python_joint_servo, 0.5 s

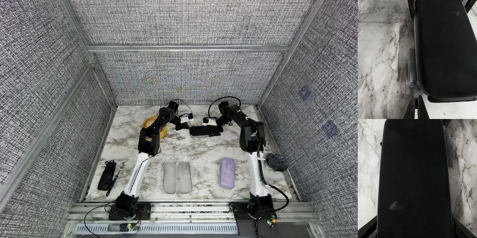R joints 7 145 121 -62 -33 -83, 485 -149 30, -1 54 -84, 100 2 1, 82. L joints -19 163 148 -55 43 62, 519 0 21, 1 -72 -69, -100 -2 1, 4. Camera -125 60 905, 63 0 -77, 0 -100 -1
right.servo_j([0.120, 2.533, 2.120, -1.077, -0.574, -1.444])
right.gripper.move(0.082)
left.servo_j([-0.338, 2.847, 2.577, -0.955, 0.744, 1.076])
left.gripper.move(0.004)

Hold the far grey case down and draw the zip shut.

right.servo_j([0.129, 2.531, 2.098, -1.106, -0.609, -1.506])
right.gripper.move(0.071)
left.servo_j([-0.337, 2.661, 2.229, -0.807, 0.718, 1.085])
left.gripper.move(0.000)
